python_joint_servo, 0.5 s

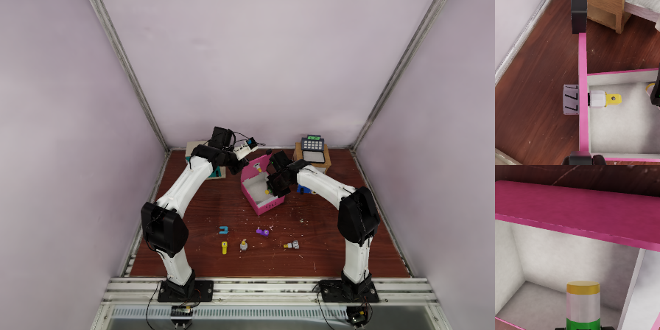R joints 34 113 94 -49 -7 92, 383 -37 101, 24 31 -92, -82 -45 -36, 20. L joints -21 102 102 -46 19 37, 428 80 251, 47 -54 -70, -86 -48 -21, 12. Camera -112 59 873, 64 1 -77, 0 -100 -2
right.servo_j([0.596, 1.974, 1.646, -0.854, -0.123, 1.614])
right.gripper.move(0.020)
left.servo_j([-0.368, 1.783, 1.775, -0.810, 0.339, 0.646])
left.gripper.move(0.012)

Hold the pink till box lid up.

right.servo_j([0.592, 1.996, 1.677, -0.829, -0.087, 1.621])
right.gripper.move(0.000)
left.gripper.move(0.000)
